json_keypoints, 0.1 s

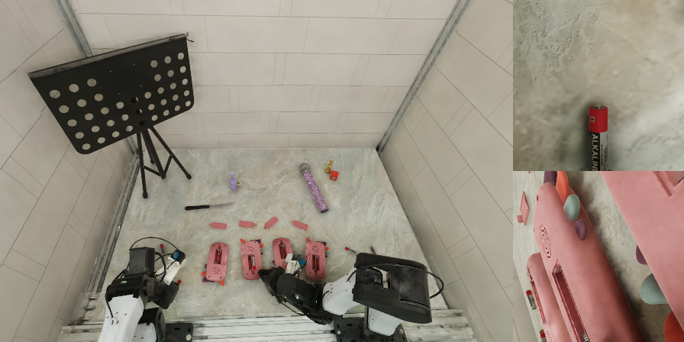R 171 0 32, 59 61 -53, -37 -38 -85, 0. L 128 287 37, 27 -17 -95, -49 -87 2, 28. Camera -106 53 902, 63 -4 -78, -3 -100 3
{"right": {"points": [100.1, -72.8, 95.4, 174.3, 4.1, 40.0, 167.0, -3.5, 23.1]}, "left": {"points": [96.3, 306.8, 150.7, 116.6, 265.8, 37.2, 140.1, 307.5, 36.5]}}

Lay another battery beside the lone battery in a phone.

{"right": {"points": [100.2, -72.7, 95.5, 174.5, 4.2, 40.1, 167.1, -3.5, 23.2]}, "left": {"points": [100.0, 307.3, 131.8, 124.6, 266.0, 19.3, 147.8, 307.2, 19.3]}}
